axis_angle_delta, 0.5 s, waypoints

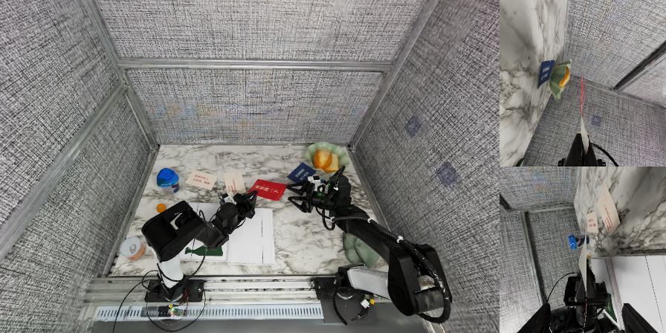R 300 -127 178, 46 84 -30, -23 -22 -95, 63. L 326 12 138, 81 -58 -6, 23 23 95, 1. Camera -141 52 868, 64 -2 -77, -2 -100 2

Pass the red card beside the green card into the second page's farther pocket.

right position: 0.2 1.2 -0.5; rotation: -0.19 0.89 -0.41 0.3; gripper: 5.6
left position: 0.0 -0.1 -0.2; rotation: 0.95 0.28 -0.14 0.7; gripper: 0.0
